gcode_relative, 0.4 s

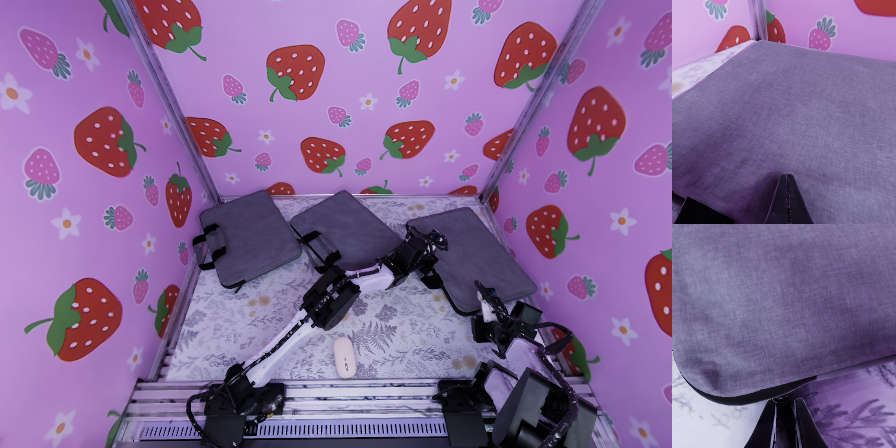R 200 -368 14, 61 3 -79, 3 -100 -1, 14. L 431 -275 51, 55 -75 -37, -81 -59 0, 0. Camera -123 63 879, 64 0 -77, -1 -100 -1

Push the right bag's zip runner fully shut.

T1 G91 G1 X1.8 Y-5.6 Z0.0 A0.0 B-1.0 C-0.1 S14.0
